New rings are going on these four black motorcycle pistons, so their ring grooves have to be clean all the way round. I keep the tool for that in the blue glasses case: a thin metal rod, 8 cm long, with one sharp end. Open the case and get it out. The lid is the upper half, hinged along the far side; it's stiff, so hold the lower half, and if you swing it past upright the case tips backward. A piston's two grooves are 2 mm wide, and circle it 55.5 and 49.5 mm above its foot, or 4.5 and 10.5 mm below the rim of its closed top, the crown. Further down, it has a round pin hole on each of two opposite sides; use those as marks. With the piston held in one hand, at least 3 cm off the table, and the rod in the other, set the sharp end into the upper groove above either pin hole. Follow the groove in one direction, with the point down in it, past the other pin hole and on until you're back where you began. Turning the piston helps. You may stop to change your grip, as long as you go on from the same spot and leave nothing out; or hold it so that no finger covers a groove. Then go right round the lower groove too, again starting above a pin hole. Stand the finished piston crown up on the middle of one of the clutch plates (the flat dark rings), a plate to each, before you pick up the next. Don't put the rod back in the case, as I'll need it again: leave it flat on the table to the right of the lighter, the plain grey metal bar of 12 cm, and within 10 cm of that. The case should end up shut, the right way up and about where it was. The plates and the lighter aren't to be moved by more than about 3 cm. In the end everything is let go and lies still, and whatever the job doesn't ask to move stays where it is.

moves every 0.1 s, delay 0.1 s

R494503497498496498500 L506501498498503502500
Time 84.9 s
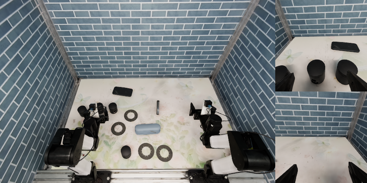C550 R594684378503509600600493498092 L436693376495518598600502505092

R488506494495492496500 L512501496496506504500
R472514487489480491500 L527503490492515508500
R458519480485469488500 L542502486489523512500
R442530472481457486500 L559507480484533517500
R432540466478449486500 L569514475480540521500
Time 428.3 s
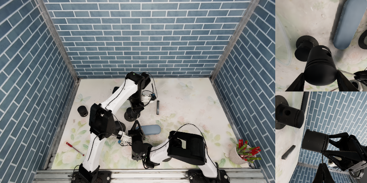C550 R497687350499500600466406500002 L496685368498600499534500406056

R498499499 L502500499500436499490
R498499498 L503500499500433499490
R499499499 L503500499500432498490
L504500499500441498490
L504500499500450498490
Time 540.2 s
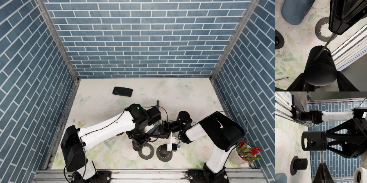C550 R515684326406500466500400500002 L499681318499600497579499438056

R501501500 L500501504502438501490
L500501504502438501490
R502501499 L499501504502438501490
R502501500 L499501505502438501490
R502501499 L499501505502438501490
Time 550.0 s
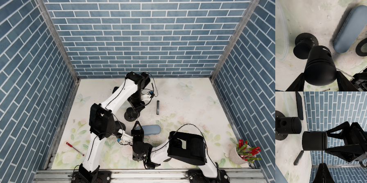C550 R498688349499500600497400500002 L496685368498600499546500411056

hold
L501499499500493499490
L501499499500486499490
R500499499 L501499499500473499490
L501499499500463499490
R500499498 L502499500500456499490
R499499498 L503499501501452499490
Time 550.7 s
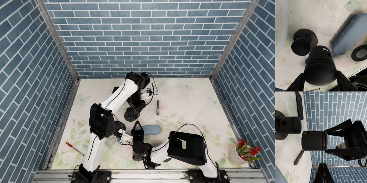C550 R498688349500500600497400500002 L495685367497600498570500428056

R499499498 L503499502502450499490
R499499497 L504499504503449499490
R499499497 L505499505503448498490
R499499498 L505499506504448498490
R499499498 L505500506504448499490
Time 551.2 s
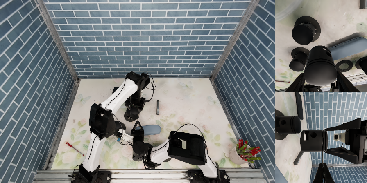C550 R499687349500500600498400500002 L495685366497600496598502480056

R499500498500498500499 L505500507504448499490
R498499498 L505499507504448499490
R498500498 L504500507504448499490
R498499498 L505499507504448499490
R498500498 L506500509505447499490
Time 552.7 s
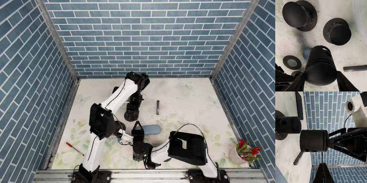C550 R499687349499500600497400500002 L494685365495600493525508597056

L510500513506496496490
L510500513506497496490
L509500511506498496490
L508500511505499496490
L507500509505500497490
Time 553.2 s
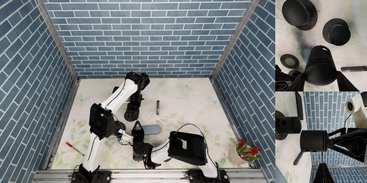C550 R499687349499500600498400500002 L495685367497600496521504598056

L504500504
R503500503 L497500496
R510500507500506500499 L489500492497501505490
R511500506500506500499 L487500492497501506490
R510500505500506500499 L488500493497501505490
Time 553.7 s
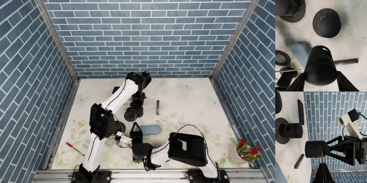C550 R495687347492500600497400500002 L500685369504600501521499598056

R509500504500505500499 L489500494498501505490
R507500503500504500499 L492500496499501504490
R506500502500504500499 L493500496498501503490
R505500502500503500499 L494500495498501502490
R503500502 L496500495
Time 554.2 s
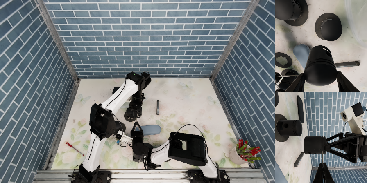C550 R497687348497500600497400500002 L498685369500600500522500598056

L498500495
L498500495
L498500495
L498500495
L499500496
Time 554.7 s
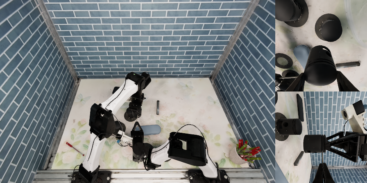C550 R497687348497500600497400500002 L497685369500600500522500597056

L499500496
R498500499 L500500496
R496500497 L501500497
R496500497 L500500497
R496500498 L500500497
R497500498 L500500497
R497500498 L500500497
R497500498 L500499497
R497500498 L500500498
R497500499
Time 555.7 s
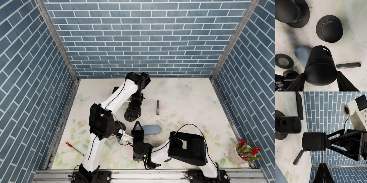C550 R498687349499500600497400500002 L497685369499600499522501598056

R498500499
hold
hold
R500500496500501500499
R502500492500504500499
R504497483499504500499
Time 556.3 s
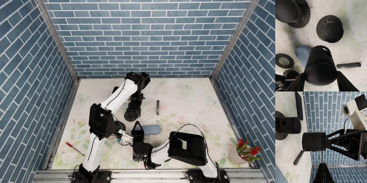C550 R498687348499500600498400500002 L496685368500600499522501598056

R506495477499504499499
R510495481500500499499 L500501504
R517495489500498499499 L500501506
R528493494500490499499 L500501506503500501490
R532489495501482500499 L500501506503500501490
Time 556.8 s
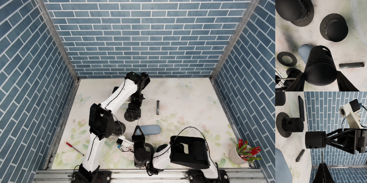C550 R500687341494500600496400500002 L497684366500600496522504597056

R538487498500475504499 L500501506503500501490
R538487501498470508499 L501501506
R537493513493474516499 L502500505
R532498521488479523499 L502501505
R527508535482489532499 L504502500502504499490
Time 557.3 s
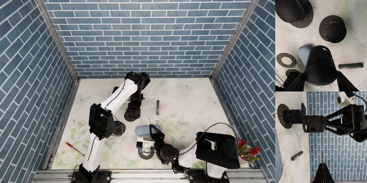C550 R521684345465502594504400504002 L496684367499600497522503597056

R526519542476495536499 L505504496501508499490
R526527549471501540499 L508507485501520499490
R528531551468505543499 L511506477502531498490
R528534553467508546499 L516503470504543495490
R527534555467510549499 L521499468506550492490
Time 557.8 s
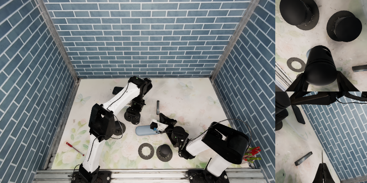C550 R536690367468511594552419527002 L497690357492599490545512589056

R529537555466511550499 L523499468507555490490
R530539555466512550499 L524502468506557490490
R527540549468511546499 L524506469506558490490
R523541543470509541499 L524507468505558490490
R515536529475506532499 L525508467505559490490
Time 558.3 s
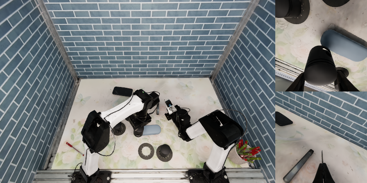C550 R550700390473525593591474533002 L501692338492599493592511539056

R510529519480505524499 L526506467504559490490
R503521507486503515499 L525510470504554490490
R501516502491502508499 L524515473504549490490
R501513500493502503499 L521521482504537490490
R503511501495502501499 L520523489504527490490
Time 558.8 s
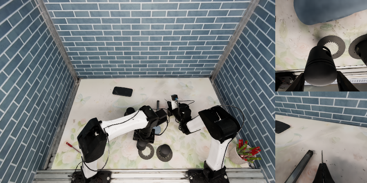C550 R551705395469531590594497533002 L505697322491599495597508479056

R504510502496503500499 L519519499504516490490
R505509502496503499499 L518515504504509490490
R505508502497503499499 L517508507504504490490
R504506501498502499499 L515504507504503491490
R504503501 L513502507504502492490
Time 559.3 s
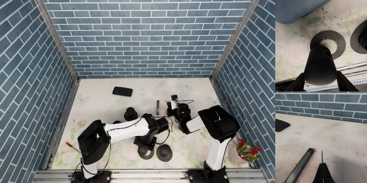C550 R551707395469534589594500533002 L507703318492600496592506462056

R503501501 L512501506503501492490
R502499501 L511501506503501493490
L511501506503501493490
L510500505503501493490
L509498504502500494490
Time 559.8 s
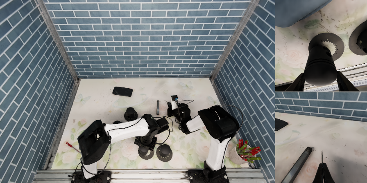C550 R552708395471535589595499531002 L508705319495600497592504461056

L507497503502500495490
L505497502501500497490
L503499500
hold
hold
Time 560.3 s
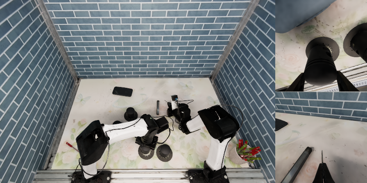C550 R552708395471535589595499531002 L510704320499600500592501461056

hold
R499500500 L501501499
R499502500 L503502498
R499507499 L504505498
R498511499 L505509498
R497513498 L504510498
R497512498 L503511499
R497508498 L501512499
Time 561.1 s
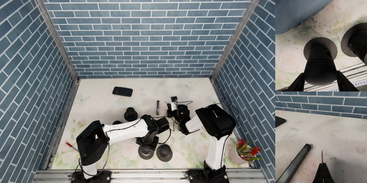C550 R552712395471536589595499531002 L512704320501600500592499460056

R497506498 L500511499
R497505497 L499510499499499502490
R496507496 L499510499499499503490
R496506496 L499510499499499503490
R496506496 L499509499499499503514
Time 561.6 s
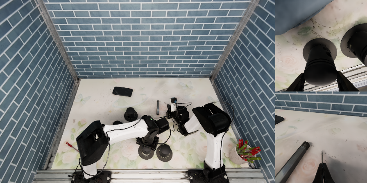C550 R552715395472535589595499530002 L512705320500600500592500460056

R496505496 L499506499499499502511
R496505495500499500514 L499503500500499501517
R496504495499499500507 L499501500500499500507
R496504495 L499501500500500500505
R497504495
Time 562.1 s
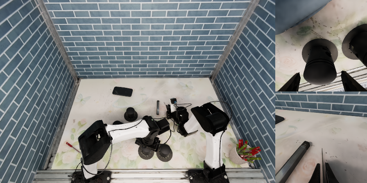C550 R552715395472534590595499530007 L512707319499600499592500461073

R497504495
R498504496
R499504496
R500503497499500500506
R500503497499500500506
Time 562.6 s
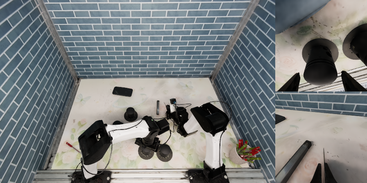C550 R551716394471534589595499531008 L512707319499600499592500461073

R500501499
hold
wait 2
R501500500501501500508
R501500500501500500508
R500500500500500500505
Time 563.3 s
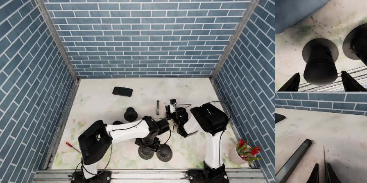C550 R551717394471535589595499531017 L512707319499600499592500461073

hold
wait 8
R500496501 L500497500
R500493501 L500493500
R500480498501500500508 L500480500
R501467497502500500508 L500467500
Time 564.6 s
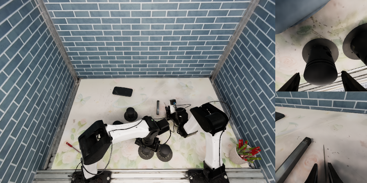C550 R552717393471536589595499531021 L511707319499600499592501461073

R503454493502500501507 L501452501
R504452488 L501444500
R505465486 L497450498
R505479487496500498500 L493459496
R503500489494500497500 L491475496499500503500
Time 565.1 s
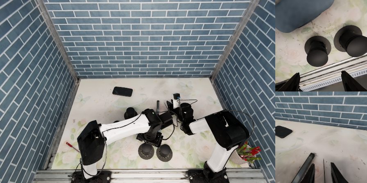C550 R552695392470528591595499531029 L514691321501600500592499461073

R503511491493500497500 L492485496
R502512494494500498500 L495490497
R502507496497500499500 L497491499
R502503497 L499492500
R501501498 L500492500
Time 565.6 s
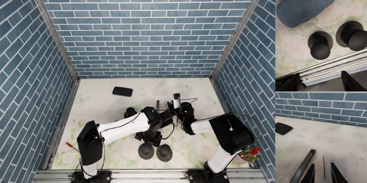C550 R553697390471534589595499531029 L512689319498600498592502461073

R501500498 L500493500
L500495500
R500498500 L500496500
R500498500 L500497500
R500498500 L500497501
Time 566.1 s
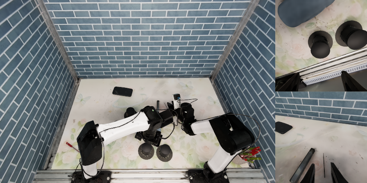C550 R553698389471535589595499531029 L512687319498600499592501461073

hold
hold
hold
hold
hold
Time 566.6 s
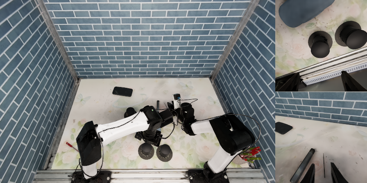C550 R553697389471534589595499531029 L512687319499600499592501461073

hold
hold
hold
hold
hold
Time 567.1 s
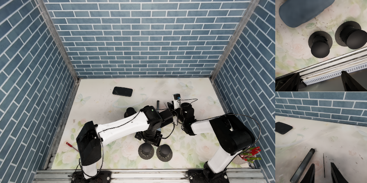C550 R553697389471534589595499531029 L512687320499600499592501461073

hold
hold
hold
hold
hold
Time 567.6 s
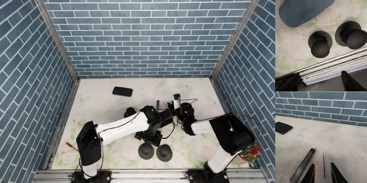C550 R553697389471534589595499531029 L512687320499600499592501461073

done
